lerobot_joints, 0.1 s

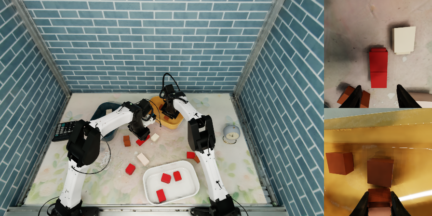R joints 20 147 131 -55 0 50, 535 -106 32, 30 13 -95, -47 -84 -26, 31. L joints -34 128 105 -61 1 9, 374 44 59, 8 -8 -99, -69 -72 0, 53. Camera -133 -62 901, 64 -1 -77, 0 -100 1
{"right_j1.pos": 20.2, "right_j2.pos": 146.8, "right_j3.pos": 130.7, "right_j4.pos": -54.6, "right_j5.pos": -0.4, "right_j6.pos": 50.4, "right_grip.pos": 33, "left_j1.pos": -34.1, "left_j2.pos": 128.1, "left_j3.pos": 105.1, "left_j4.pos": -60.7, "left_j5.pos": 1.4, "left_j6.pos": 9.2, "left_grip.pos": 57}

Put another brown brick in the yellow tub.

{"right_j1.pos": 20.1, "right_j2.pos": 146.4, "right_j3.pos": 131.0, "right_j4.pos": -54.8, "right_j5.pos": -0.6, "right_j6.pos": 50.5, "right_grip.pos": 16, "left_j1.pos": -34.3, "left_j2.pos": 128.0, "left_j3.pos": 105.6, "left_j4.pos": -61.2, "left_j5.pos": 1.3, "left_j6.pos": 9.3, "left_grip.pos": 57}
